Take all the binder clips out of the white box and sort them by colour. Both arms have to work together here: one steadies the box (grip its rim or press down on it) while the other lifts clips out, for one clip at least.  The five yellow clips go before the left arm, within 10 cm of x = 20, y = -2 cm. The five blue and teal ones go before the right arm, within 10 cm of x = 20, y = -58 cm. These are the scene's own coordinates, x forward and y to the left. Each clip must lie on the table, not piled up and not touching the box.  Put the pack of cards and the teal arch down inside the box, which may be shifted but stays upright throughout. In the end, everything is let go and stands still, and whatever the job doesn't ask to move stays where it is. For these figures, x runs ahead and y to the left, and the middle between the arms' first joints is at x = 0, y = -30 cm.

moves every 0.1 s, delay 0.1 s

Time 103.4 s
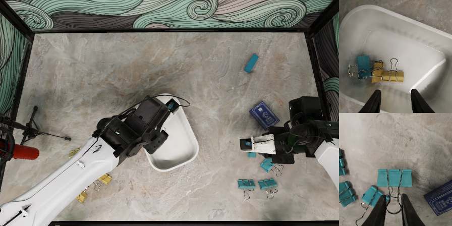C573 R566675271479598503501497600019 L486668284523594527570503429044

R499518495495503501490 L504505509
R499515495495503501490 L502505507
R499514494495503501490 L500505506
R499514493494503501490 L500506506
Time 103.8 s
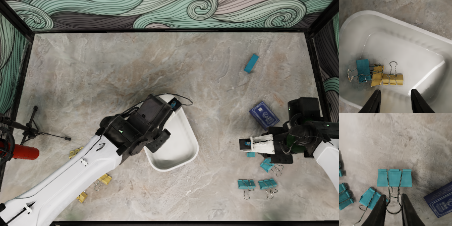C573 R566676271479598504501496600019 L487667285523594527570503428044

R499514493494502501490 L500506506
R499511494495502501490 L500505505
R499506497497501501490 L500503504
R499502499 L500500502
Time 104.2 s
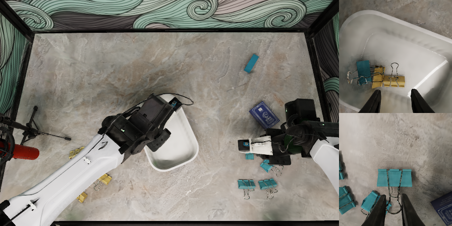C573 R566679269478598499503501600019 L487669286522594528570505429044

hold
hold
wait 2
R501500500500500500519 L500505502499501500500
R501500500500500500519 L500511504498501501500
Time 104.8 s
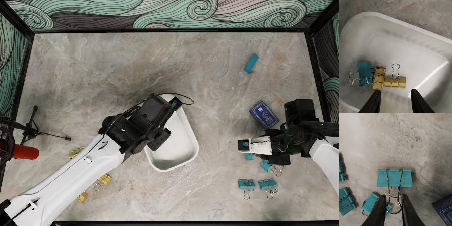C573 R565680269478597499503502600020 L487669286522593528570506428044

R501500500500500500517 L500515504497501501500
L500517503496501501500
R500485500500503500500 L500515502497500500500
R500472500500506500500 L499514503
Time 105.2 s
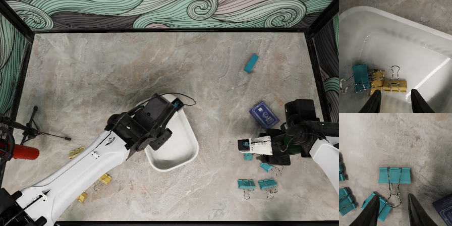C573 R566679269477597499504502600037 L488674287519595526568506427044

R500471500501506500500 L499509503
R497467502502511500500 L498510501
R495468499501514500500 L496512499
R493468500500515500500 L495514498497500500500
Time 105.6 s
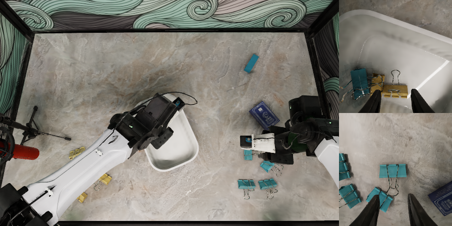C573 R566673270478597501513502599037 L489675288521594528568506427044

R494471501501513500500 L494515497496500501500
R490478501501512500500 L493515496496500501500
R489483501501510500500 L493514496496499501500
R488485502501509499500 L494512495497499500500
